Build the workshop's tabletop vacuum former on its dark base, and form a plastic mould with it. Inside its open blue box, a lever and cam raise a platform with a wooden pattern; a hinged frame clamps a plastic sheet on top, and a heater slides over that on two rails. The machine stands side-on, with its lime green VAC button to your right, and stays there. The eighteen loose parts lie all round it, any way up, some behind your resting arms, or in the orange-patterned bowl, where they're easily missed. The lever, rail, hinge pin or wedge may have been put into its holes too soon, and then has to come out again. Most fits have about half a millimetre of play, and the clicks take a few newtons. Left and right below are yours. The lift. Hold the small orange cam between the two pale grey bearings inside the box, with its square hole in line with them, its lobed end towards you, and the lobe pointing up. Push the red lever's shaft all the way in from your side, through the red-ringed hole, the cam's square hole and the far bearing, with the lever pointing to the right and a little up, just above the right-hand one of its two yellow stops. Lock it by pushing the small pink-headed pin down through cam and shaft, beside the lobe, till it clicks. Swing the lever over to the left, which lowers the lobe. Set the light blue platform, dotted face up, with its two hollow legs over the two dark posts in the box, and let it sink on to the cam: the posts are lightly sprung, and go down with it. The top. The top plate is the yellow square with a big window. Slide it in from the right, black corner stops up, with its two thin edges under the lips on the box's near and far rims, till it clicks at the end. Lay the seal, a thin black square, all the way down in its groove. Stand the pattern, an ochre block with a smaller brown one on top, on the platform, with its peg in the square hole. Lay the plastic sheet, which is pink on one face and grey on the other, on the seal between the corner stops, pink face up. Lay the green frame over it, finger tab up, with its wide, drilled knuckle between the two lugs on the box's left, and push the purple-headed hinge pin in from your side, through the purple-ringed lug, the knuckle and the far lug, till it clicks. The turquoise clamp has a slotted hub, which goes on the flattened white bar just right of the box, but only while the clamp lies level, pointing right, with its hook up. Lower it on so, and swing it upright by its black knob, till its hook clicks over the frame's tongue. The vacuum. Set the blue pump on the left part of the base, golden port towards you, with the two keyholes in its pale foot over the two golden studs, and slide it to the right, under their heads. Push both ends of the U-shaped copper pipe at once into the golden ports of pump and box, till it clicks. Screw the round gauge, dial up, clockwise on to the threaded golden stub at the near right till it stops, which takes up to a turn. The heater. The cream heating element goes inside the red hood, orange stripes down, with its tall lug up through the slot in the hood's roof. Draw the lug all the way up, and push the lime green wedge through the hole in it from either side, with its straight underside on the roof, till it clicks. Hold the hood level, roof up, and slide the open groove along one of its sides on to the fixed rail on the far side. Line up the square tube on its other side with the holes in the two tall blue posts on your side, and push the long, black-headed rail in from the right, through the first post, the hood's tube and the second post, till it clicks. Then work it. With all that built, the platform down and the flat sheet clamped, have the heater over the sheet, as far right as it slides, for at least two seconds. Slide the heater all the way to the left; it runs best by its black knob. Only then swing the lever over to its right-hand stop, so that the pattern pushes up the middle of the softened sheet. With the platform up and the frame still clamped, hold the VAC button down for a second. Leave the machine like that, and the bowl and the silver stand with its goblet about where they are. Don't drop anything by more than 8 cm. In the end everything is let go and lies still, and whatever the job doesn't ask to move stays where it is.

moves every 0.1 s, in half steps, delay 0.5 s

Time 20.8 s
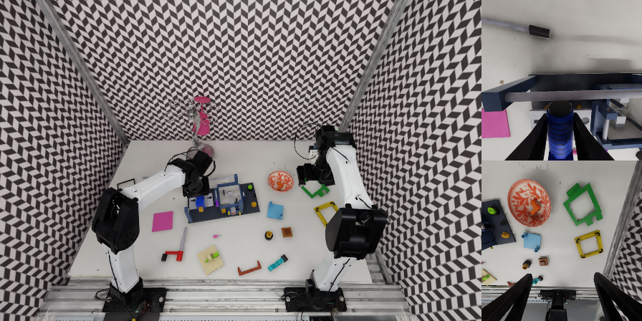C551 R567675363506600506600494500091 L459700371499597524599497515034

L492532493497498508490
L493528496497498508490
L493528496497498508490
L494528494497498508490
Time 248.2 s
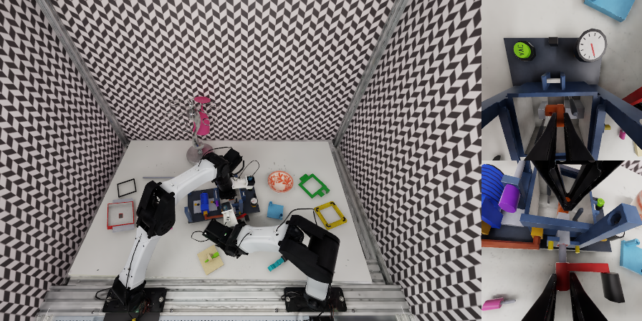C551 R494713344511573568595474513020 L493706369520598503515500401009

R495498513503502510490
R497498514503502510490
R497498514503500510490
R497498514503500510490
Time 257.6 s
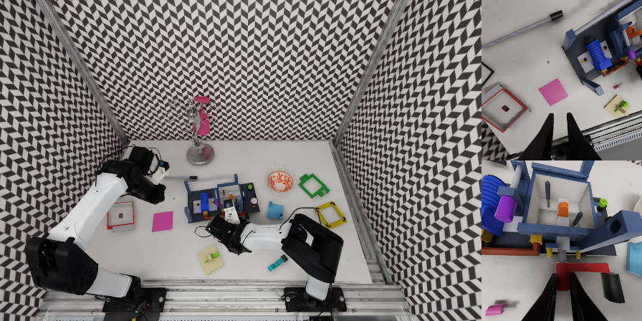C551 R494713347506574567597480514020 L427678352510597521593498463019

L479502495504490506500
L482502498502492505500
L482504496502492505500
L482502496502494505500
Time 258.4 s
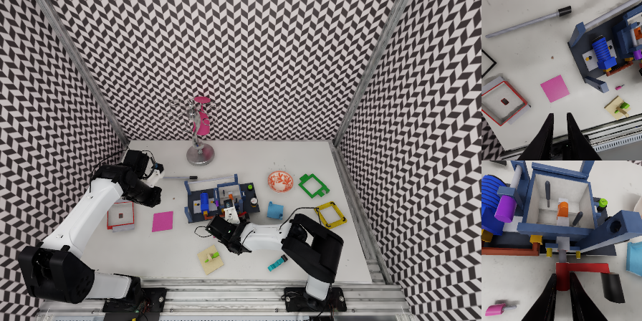C551 R494713347506574567597480514020 L424678350509597522595498470019

hold
hold
hold
hold
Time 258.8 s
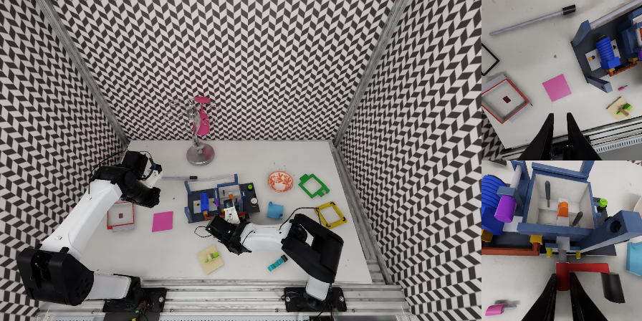C551 R494713347506574567597480514020 L423678349507597523596500472018

R499500508
R497502514
R495504520
R493504525
R493504525
R492506529499500502490
R492506535
R491508537
R490506535
R489506532
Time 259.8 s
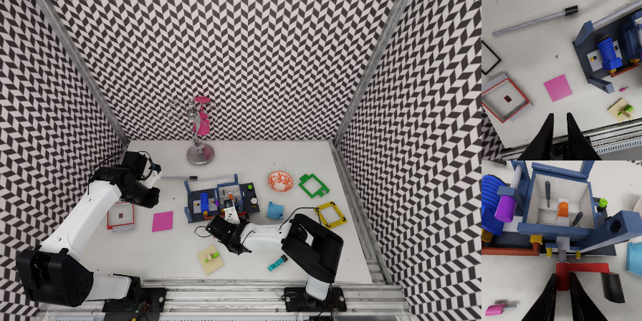C551 R494713347506574567597480514020 L422678349506597524596501473018

R488506534
R489506538
R491506539
R490506537
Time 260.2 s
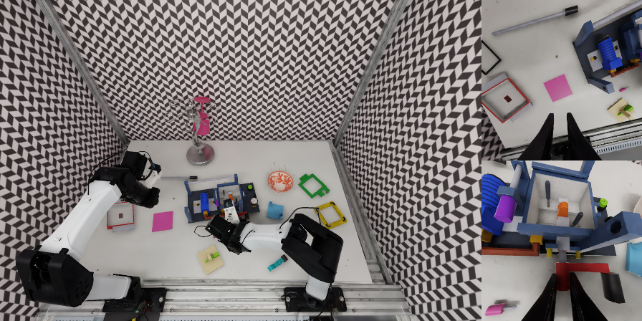C551 R494713347506574567597480514020 L422678349506597524596501473018

R490506537
R490506537
R490506537
R490506537
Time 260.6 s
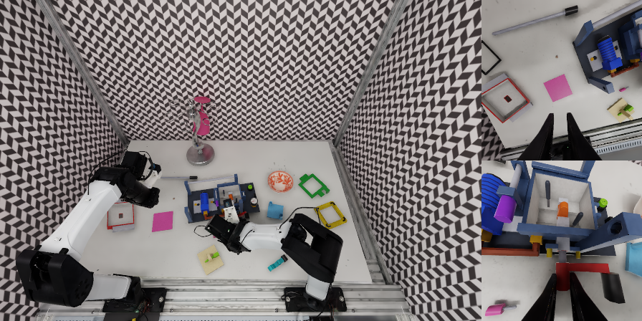C551 R494713347506575566597479514020 L422678349506597524596501473018

R490506537
R490506537
R490506537
R490506537
R490506537
R490506537
R490506537
R492508523
R496508507498500506490
R497510508
R501510509
R501512509
R499514508
R497516508
R494516506
R492514506
R490514505
R492512506
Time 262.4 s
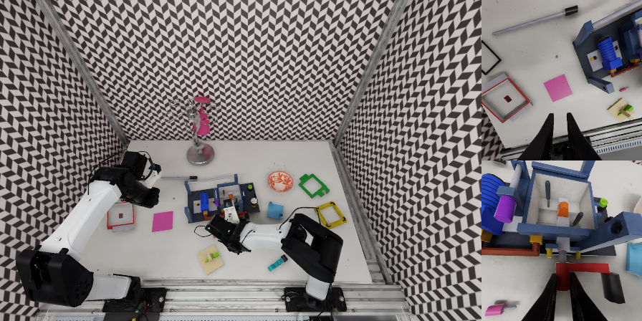C551 R494713347506574567597480514020 L422678349506597524596501473018

R492510506
R494510506
R497512509
R497512514
R496512518
R495512521
R493512525
R492510523
R491510520
R492510523
R493510525
R493510527501500504490
R493508527
R492508529
R493510527
R493508527
R492508529
R493508527
R493508527
R493508527
R493510527
R493508527
R493508527
R493508527
R493510527
R493508527
R494510519
R495510513499500502490
R494510504
R494510498
R495510496
R497510497499500497490
R497510497500500494490
R497510501501500485490
R496510505503500478490
R495510509503500473490
R497510509503500472490
R496510511499500489490
R497510514498500506490
R496510518495500520490
R495510520494500530490
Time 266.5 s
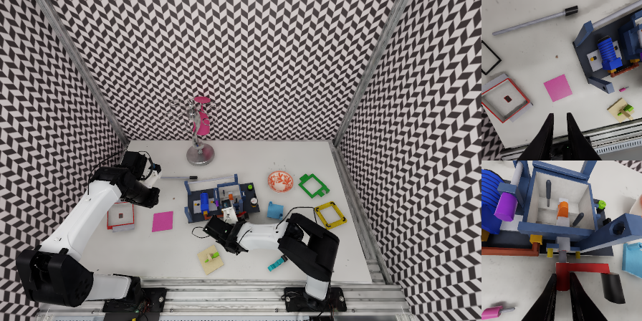C551 R494713347511573568595473513020 L422678349506597524596501473018

R494510519493500527490
R494510519494500519490
R494510517496500511490
R494510517497500509490
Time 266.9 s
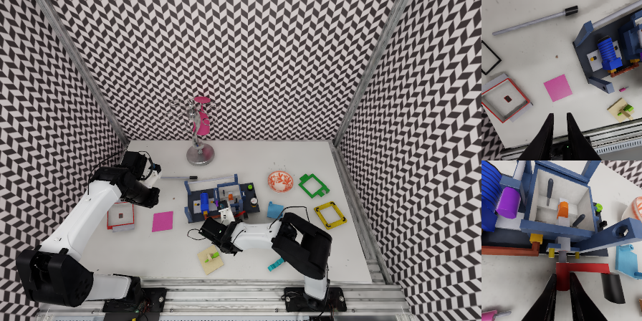C551 R494713347516571569593466513020 L422678349506597524596501473018

R495510515497500508490
R495510513497500508490
R496510511498500506490
R497510503
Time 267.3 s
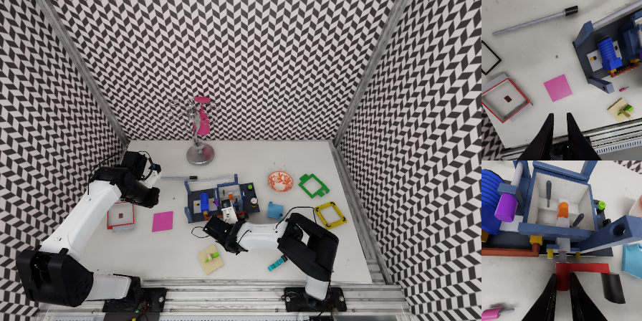C551 R494713347510573568596475513020 L422678349506597524596501473018

R497510501
R497510501
R497510501
R497510501
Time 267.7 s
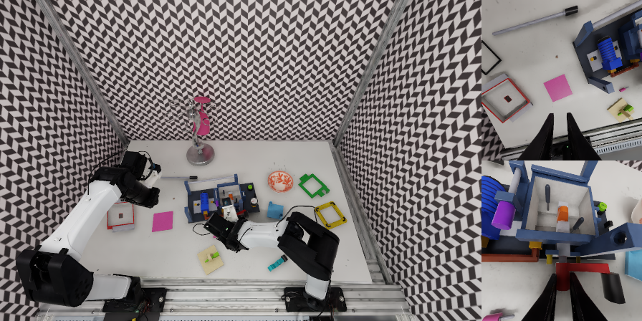C551 R493713349508573567597478513020 L422678349506597524596501473018

R497510501
R497510501
R497510501
R497510501
R497510501
R497508503497500503490
R496508505499498504490
R496508507497498508490
R494508511496498511490
R495508513497498516490
R495508515497498516490
R494508517497498516490
R494508519497498516490
R494508519497498514490
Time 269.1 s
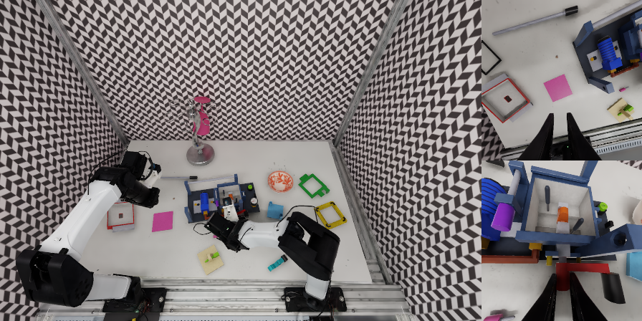C551 R493713349507574567597479513020 L422678349506597524596501473018

R494508511497498509490
R496508507
R496508505
R496508507
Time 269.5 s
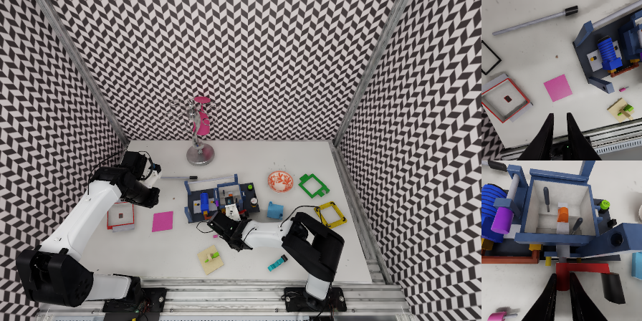C551 R493713350502575566598486513020 L422678349506597524596501473018

R496508505
R496508507
R496508507
R496508507
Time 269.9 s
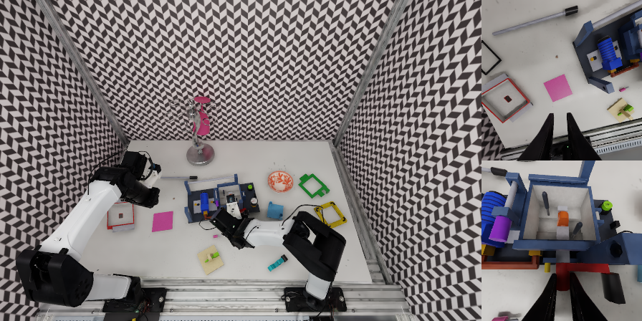C551 R493713351499575566599490513020 L422678349506597524596501473018

R496508505
R496508507
R496508505
R496508505
R496508507
R496508505
R496504505
R497500503499500502490
R497500503
R497500503
R499502504497500501514 L527504503497516503500
R499502504497500501508 L552508503494530504500
R496490492499500502505 L577514503492542506500
R490478473 L589518501489550507500
R500460456498498499500 L589520494489552509500
R511444443495498496500 L587520492490552509500
R532434433489498494500 L579518487490548509500
R549438432484500490500 L569518483493542508500
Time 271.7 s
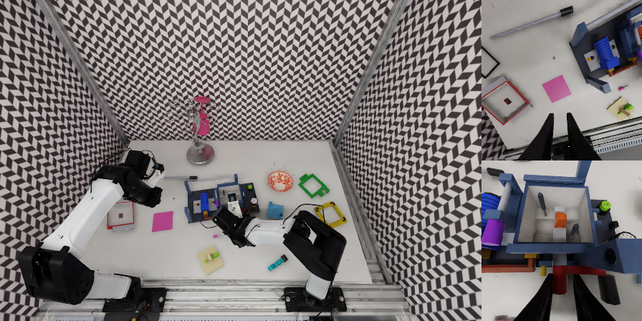C551 R494713352499576565599491512029 L426678350507597523594501467018

R554450434482500490500 L558516484493538508500
R562460454477498486500 L555518481493536508500
R565466476473498487500 L558518480493536508500
R568466492468496487500 L558518478493536508500
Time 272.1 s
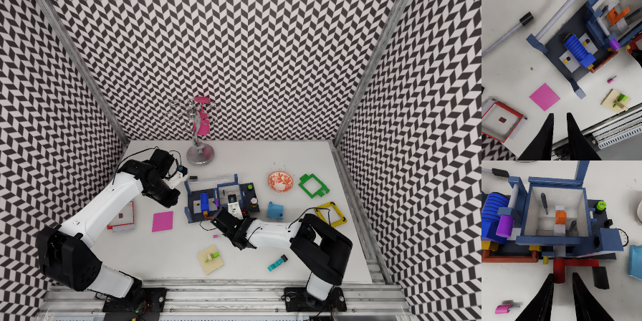C551 R495709348500576565599489513028 L441681350509598516582502443018

R563462509469494492500 L560518474492536510500
R555462512470488496500 L558520471494538511500
R549464512470486500500 L557520471494536511500
R547462510471484505500 L554522466492536510500
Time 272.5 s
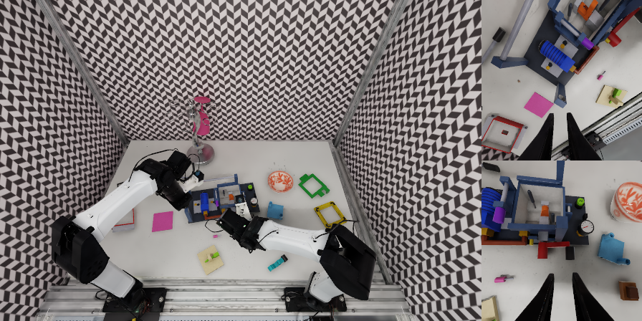C551 R506702342507580560598483512028 L451683348509599512570502428018

R546458507472482507500 L554522466492536510500
R542454506475482511500 L552522465492536510500
R542450500476480513500 L552528461494538511500
R544450496480478516500 L553532457494538511500
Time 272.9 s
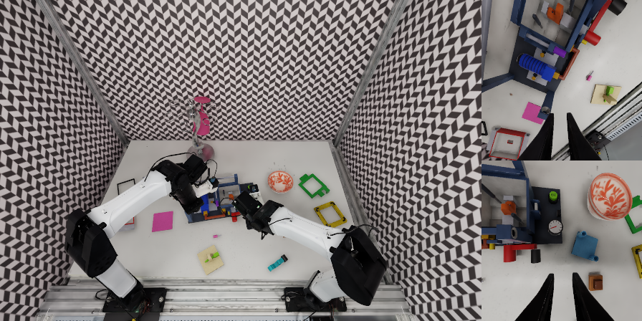C551 R521699347516586548597477509028 L462685345508599508555502417018

R541448493481478519500 L551536456494536511500
R533448490485480520500 L542544464495532509500
R519450488488480521500 L532548473496524507500
R510456484491480520500 L524548481498520506500
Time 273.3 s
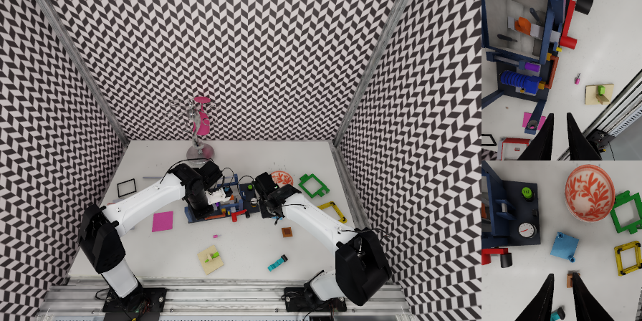C551 R534696351517592536597477511028 L471687340506600504540502408018

R501460485494480519500 L517548481498516506500
R487464487499482516500 L511544480498514506500
R482464490501484515500 L505542487496510505500
R482466492501486515500 L501542492496506505500
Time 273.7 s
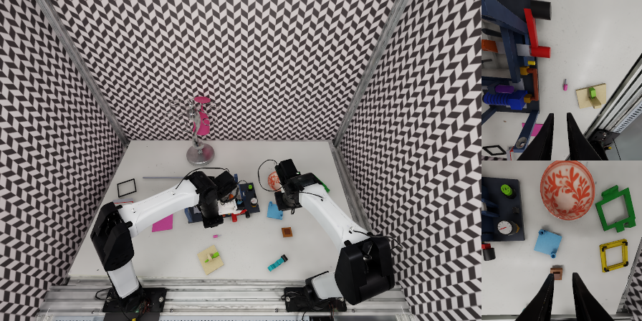C551 R546691353513595527597482514028 L479692334502600501524501403018

R486464493503490516500 L497542490496504505500
R487464495505490516500 L494544492496504505500
R485466495503490516500 L494542492496504505500
R484464497506490515500 L496540494496502505500
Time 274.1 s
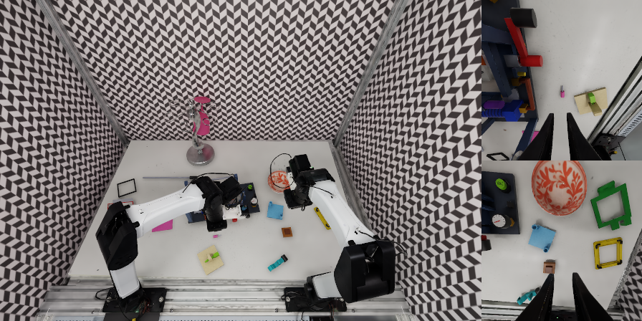C551 R551688352509597523597487518028 L482696332502600501518501402018

R480464497506490515500 L496538494498502506500
R476468496506492515500 L494534492496502505500
R472470497506492513500 L492528491496502505500
R471470499506492513500 L492524491496502505500
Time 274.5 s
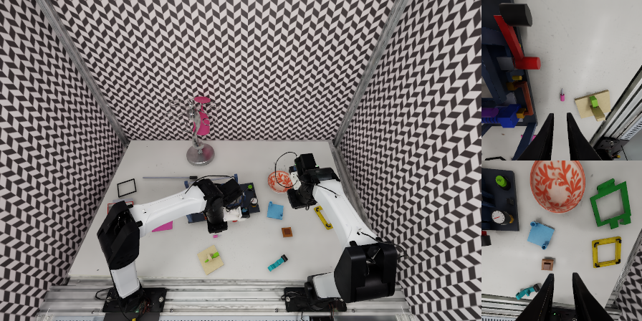C551 R554687351507597522597489520028 L482699332502600501517501401018

R470470500506492513500 L493524489496502505500
R470472500506492513500 L491524489496502505500
R475476500505494510500 L491522489496502507500
R482486498504496508500 L492518491496502505500
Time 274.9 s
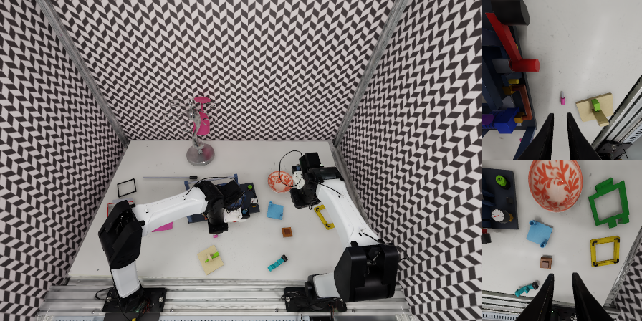C551 R556686351505598521597490520028 L482701332502600502517501401018

R488496498 L498510495
R492500499 L497506497
hold
hold
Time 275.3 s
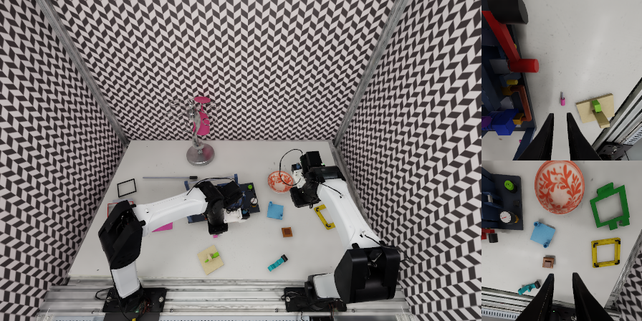C551 R554683351502597523597493522028 L482702332502600501517501401018

hold
hold
hold
hold
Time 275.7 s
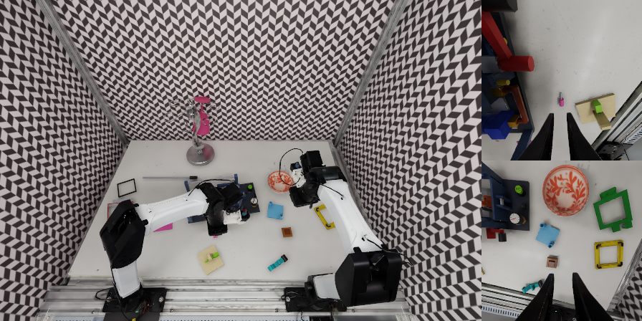C551 R552682351499597524597495523028 L481704331500600500517500401018

hold
L501504496
L504508495
L504520495
L503528497
L502534501
L503534503501496498500
L506522506
L506518506
